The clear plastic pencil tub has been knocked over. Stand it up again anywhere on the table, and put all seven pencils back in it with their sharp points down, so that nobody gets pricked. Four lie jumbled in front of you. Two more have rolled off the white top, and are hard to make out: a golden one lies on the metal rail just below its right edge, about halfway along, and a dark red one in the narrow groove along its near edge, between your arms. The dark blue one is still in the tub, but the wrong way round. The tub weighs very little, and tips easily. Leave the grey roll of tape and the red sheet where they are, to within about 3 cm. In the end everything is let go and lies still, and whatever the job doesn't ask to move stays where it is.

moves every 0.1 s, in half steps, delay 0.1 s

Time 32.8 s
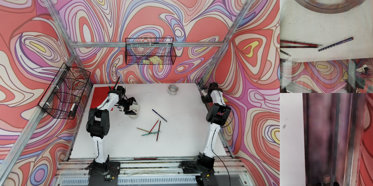C552 R658733400524595522597474505013 L492702362576565499506494600086

L512486489492498476500
L510490490494498478500
L512494489492498479500
L510496490494498482500
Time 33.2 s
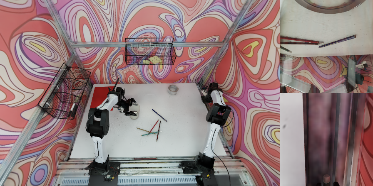C552 R658733400524595522597474505013 L492702362579561499504495600086

L509498491494500485500
L509498491495500486500
L507498492493500488500
L509498491493500488500
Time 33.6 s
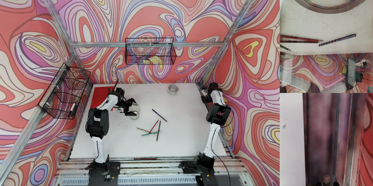C552 R658733400524595522597474505013 L493702362580560500504495600086

L507498492493500488500
L507498492493500488500
L507498492495500489500
L505498494496500491500
L503496498497500492500
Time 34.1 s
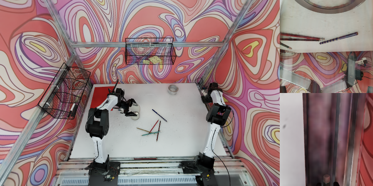C552 R658733400524595522597474505013 L493702361582557499504497600086

L503496500
hold
hold
hold
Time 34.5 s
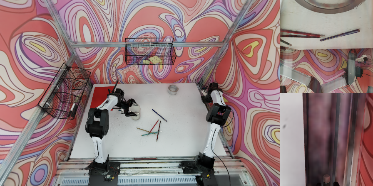C552 R658733400524595522597474505013 L494702361584555498504497600086

hold
hold
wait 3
R502500499500500500487 L498502501498500501514
R500500500500500500487 L498502501498500501507
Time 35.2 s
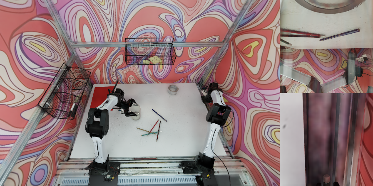C552 R658733400524595522597474505006 L494702361584555498504497600087

R500500500500500500495 L498502501498500501506
R500500500500500500495
R500500500500500500495
hold
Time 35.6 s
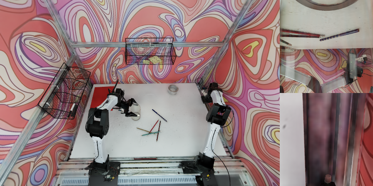C552 R658733400524595522597474505006 L494702361584555498504497600092

R499498498 L496500498
R499496498 L494498499
R498490497 L487492499
R496482495 L481486501
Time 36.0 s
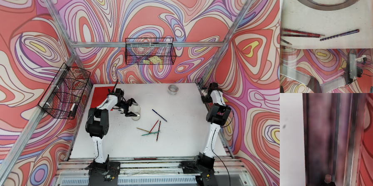C552 R658733400524595522597474505006 L493701361584555498503499600092

R494472492 L471478501
R492462489 L464472499
R487450485 L455464496
R485438483 L450460492501506502500
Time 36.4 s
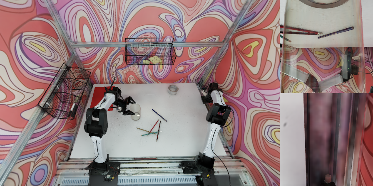C552 R657733399524595521597475505006 L487696363584555500501498600092

R470424480503496500495 L449456485507512502500
R456412480508494501495 L452456475511516505500
R436408480512490503495 L462466465516522508500
R423406492520488503495 L471476460518526511500
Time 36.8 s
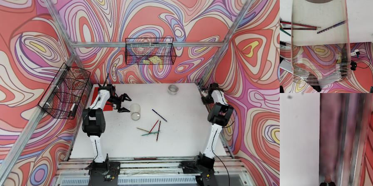C552 R653728392521596518597477507006 L479689363584555501504492600092

R426418500520488503495 L479486461519526513500
R424426504520486503495 L483486463522528514500
R426430500521488505495 L483486463528528514500
R428432493521490505495 L484482465531528515500
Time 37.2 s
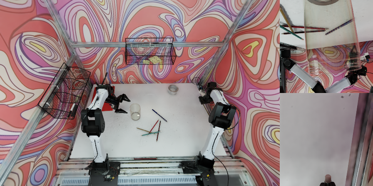C552 R641721390517596524597479513006 L477688360581558495516485598092

R423426492522490506495 L483482463532530516500
R422420498524490505495 L483480460532532516500
R422422498522490506495 L483484460532532516500
R419426494521490509495 L485488459529532516500
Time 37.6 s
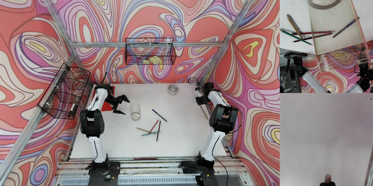C552 R629714387512594530597482519006 L474688357578563493529474592092

R419430490521490509495 L485490459529534516500
R421434486519490509495 L487494455527534517500
R418432486520490510495 L487498455527534517500
R416430487520490510495 L486500453526536518500
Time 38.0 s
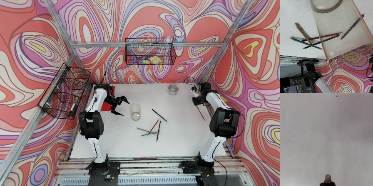C552 R617709383506593536596484524006 L472687354573568491541466584092

R418434486520490510495 L488500457526536518500
R418434486520490510495 L488502457525536517500
R417434484518490511495 L490504455525538517500
R419436484518492511495 L488504457525538517500
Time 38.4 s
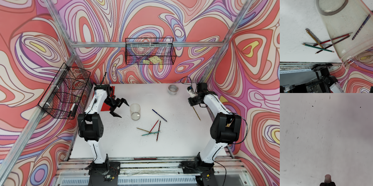C552 R605703380500591541595487529006 L470688351568573488555461574092

R418436483517492513495 L487504458523538518500
R416438480518492514495 L487504458523540518500
R419440480517492513495 L485504459523538518500
R417438478517492513495 L485506459523540518500
